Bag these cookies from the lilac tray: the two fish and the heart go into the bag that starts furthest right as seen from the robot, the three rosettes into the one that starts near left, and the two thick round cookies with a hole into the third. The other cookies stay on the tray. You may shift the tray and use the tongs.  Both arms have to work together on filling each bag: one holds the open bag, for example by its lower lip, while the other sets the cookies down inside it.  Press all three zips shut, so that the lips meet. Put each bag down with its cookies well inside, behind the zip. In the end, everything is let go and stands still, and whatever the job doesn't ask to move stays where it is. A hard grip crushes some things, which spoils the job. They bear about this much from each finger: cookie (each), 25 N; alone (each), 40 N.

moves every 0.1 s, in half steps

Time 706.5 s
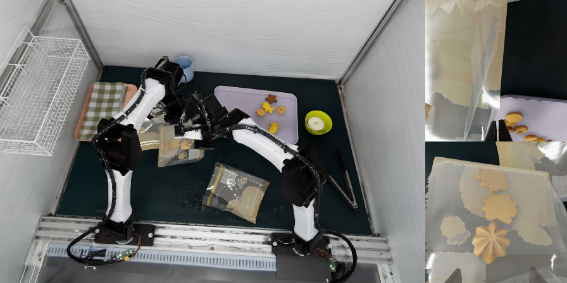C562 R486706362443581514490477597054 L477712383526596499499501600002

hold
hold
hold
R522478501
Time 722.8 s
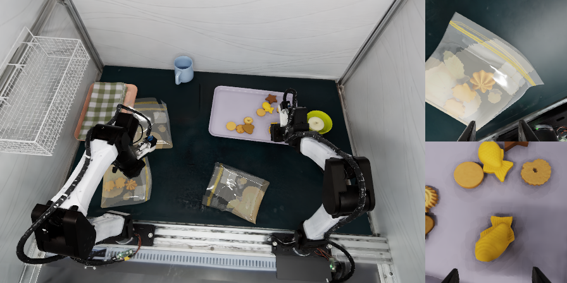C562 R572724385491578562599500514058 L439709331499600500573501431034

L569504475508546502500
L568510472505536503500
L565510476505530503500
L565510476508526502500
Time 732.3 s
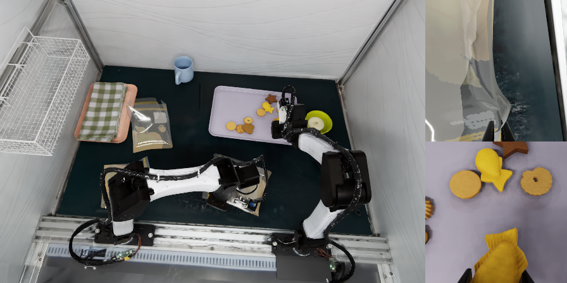C562 R572725389492578562599500513036 L512722311498600501461500408005

L498504500
L498504500
hold
hold
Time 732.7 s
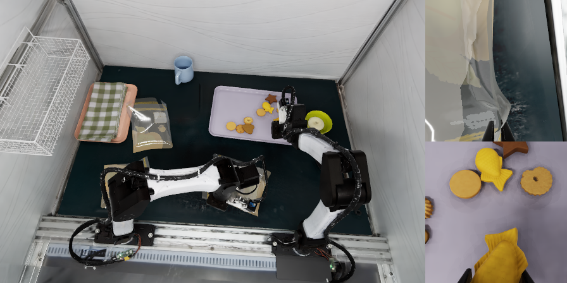C562 R572725389492578562599500513036 L511722311498600500461499408005

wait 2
L499498494500484500496
L498496489500468502496
L499492487500454502496
L499490487499446504496
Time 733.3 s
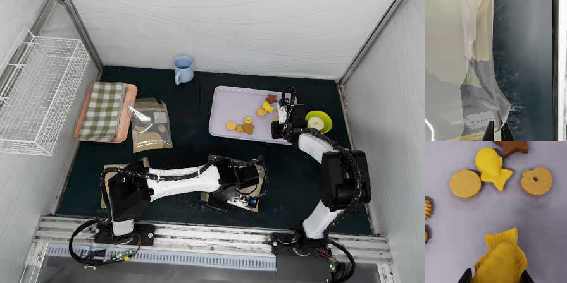C562 R572725389492578562599500513036 L511722311497600500474499404005

L503488488499442504496
L507484487501442504496
L514484491499442504496
L516486493499440504496
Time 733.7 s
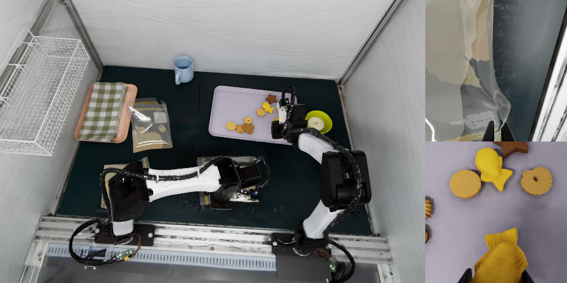C562 R572725389492578562599500513036 L510720310496600500497499400005

R491492496500492500500 L515492497499440506496
R483482492500486500500 L513498499496440507496
R476472490500480500500 L514498501496440507496
R474462488500476500500 L513498505494440507496
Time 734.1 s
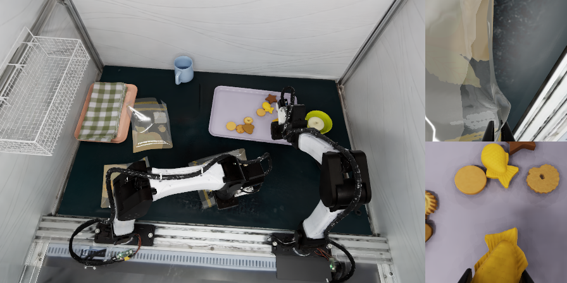C562 R570726388489579560598500517036 L513719311495600498527500404005

R470450489502474500500 L514496509494440507496
R467440492506472501500 L513496515494438507496
R464434496507472504500 L512496519494438509496
R462432497507472504500 L512496519494440509496
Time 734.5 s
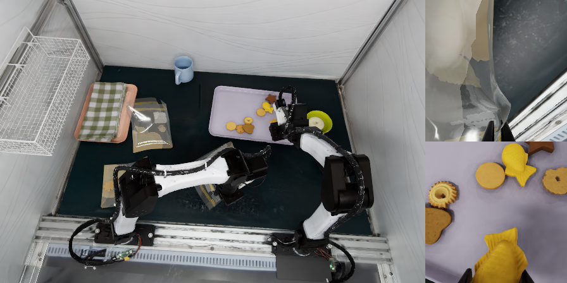C562 R568722386483580558596501528036 L515717314495600495553499415005

R460434495505470503500 L512498521492440508496
R459436493506470501500 L509498523492440506496
R457440490506470501500 L508498527492440506496
R456440488505470503500 L508498528492440506496
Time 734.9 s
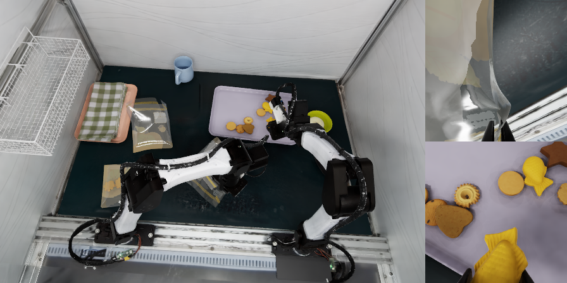C562 R563717384475579556592502539036 L516716319496600492575498433005

R458440488505470503500 L509498533492440506496
R457440490505470503500 L509500535492442508496
R456440488505470503500 L506500536490442508496
R454440485505470503500 L504500536490442508496
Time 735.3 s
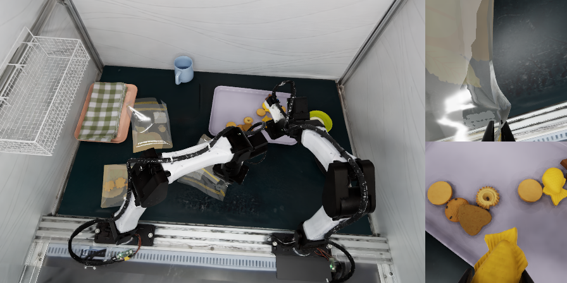C562 R559713383468579552587503549036 L518714326498599489590497457005

R455440484505470503500 L500500537490442506496
R455440484505470503500 L499500539490442506496
R455440484505470503500 L499500543490442506496
R455442482505468503500 L500502545490442506496
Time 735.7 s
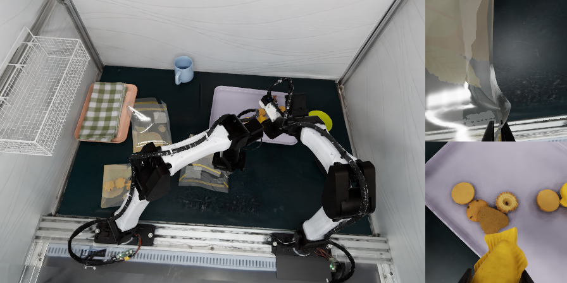C562 R554709381462579548581503559036 L518713334502599486599496484005

R455442480505468505500 L496502546490442506496
R455442480505470505500 L494502546488442506496
R455444480505470505500 L491502547488442506496
R454444477505470505500 L491502547489442504496
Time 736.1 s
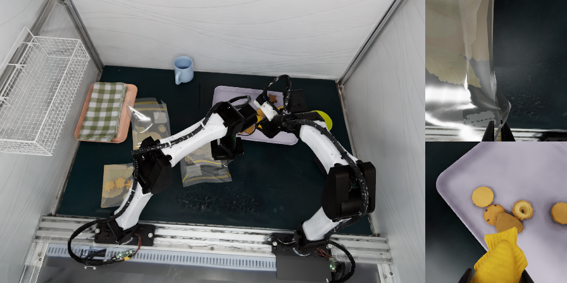C562 R549705380456579543573504568036 L517711343507599485599495512005

R456444478505470505500 L489504547489442504496
R456446476503470505500 L487504548489444504496
R456448476503470505500 L487504550489444504496
R456450476501470504500 L485504550489444504496
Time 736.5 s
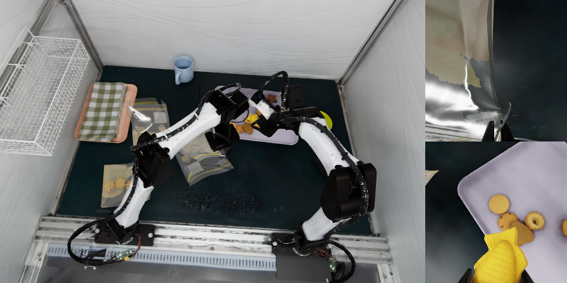C562 R544700378450578539564503577036 L515710353512598486592494539005

R455456473501468504500 L481506549489442504496
R457460474499468504500 L479504548489442502496
R457466474497470503500 L477506548489442502496
R457470474495470503500 L478506550490442500496
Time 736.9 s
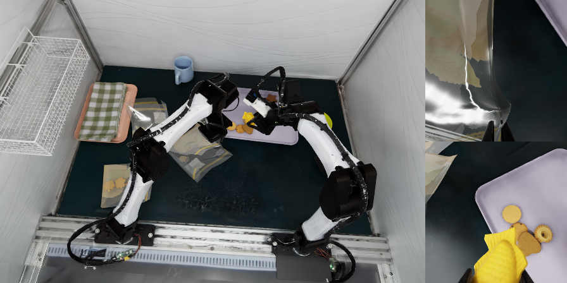C562 R539695376446577534556502583036 L511709360517598487580494560005

R457472472495470503500 L478506552490444498496
R458470470495470505500 L480506553490444498496
R458472468495470505500 L479506555493444496496
R457472466495470505500 L479506555493442496496
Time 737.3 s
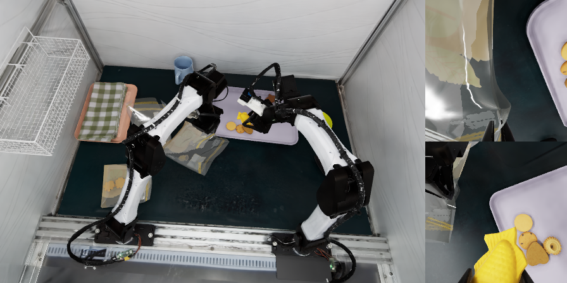C562 R534691374442577528545502589036 L506708369521597490560495580005

R456474459495470505500 L476506552493442496496
R457476453495470505500 L475504554495442495496
R459478448495470505500 L475502554495442495496
R461478448495470505500 L476500552495442495496
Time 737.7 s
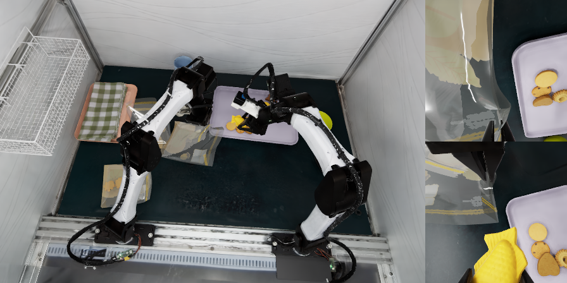C562 R529689370439577520534503594036 L500707377525597495535495593005

R470480460497476503500 L488502534497458495496
R470482458497478505500 L499502520497476497496
R473484455497480505500 L508504508498488498496
R472486453497480505500 L510502502498494498496
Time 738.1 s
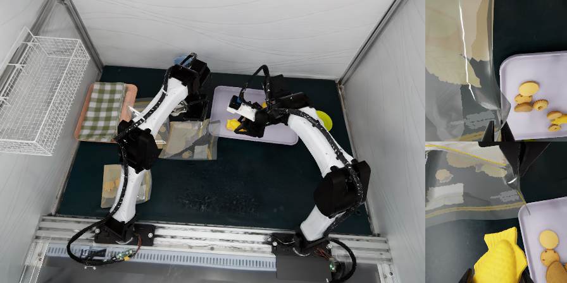C562 R525688365437577513525503597036 L496707382526596499519496598005

R479486458497484505500 L510504502
R483486459497486505500 L508504500
R487484458497488505500 L508504500
R485482456497486505500 L508506500
